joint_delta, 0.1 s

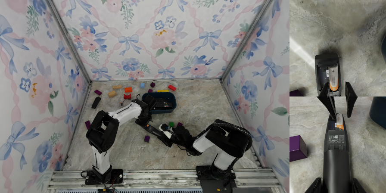R joints 48 99 17 53 -6 -4, 226 -29 18, 49 71 -51, 82 -57 0, 39. L joints -38 108 77 -49 -1 -95, 303 69 50, 14 -10 -99, 81 -56 17, 23. Camera -118 68 882, 61 0 -80, -3 -100 -2

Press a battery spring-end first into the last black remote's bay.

R500500500500500500461 L500553603383503496499
